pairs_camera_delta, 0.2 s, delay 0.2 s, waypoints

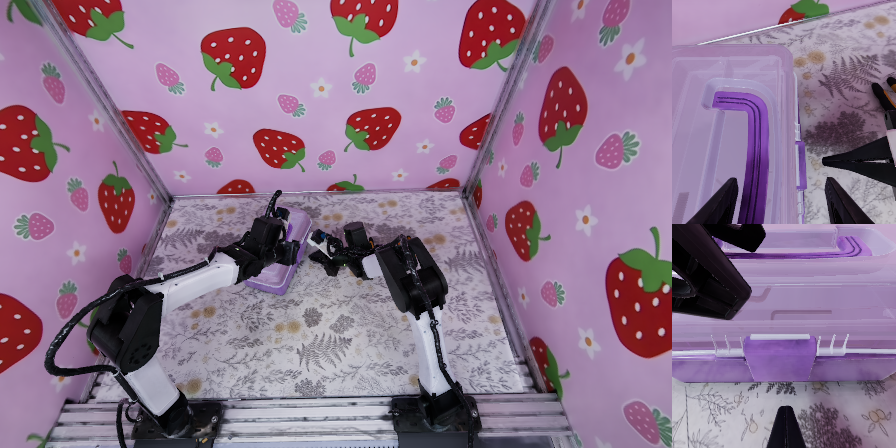R -72 104 1004, -86 6 51, 31 -74 59, 0. L -143 59 939, 24 -13 96, 95 22 -21, 63. Camera 900, -3 -63 -78

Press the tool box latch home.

R: position x=+0 y=+1 z=+0 rotation rx=+0.1 ry=+0.2 rz=+0.3 | L: position x=-3 y=+4 z=+6 rotation rx=-0.6 ry=+0.1 rz=-0.1 grip=-1
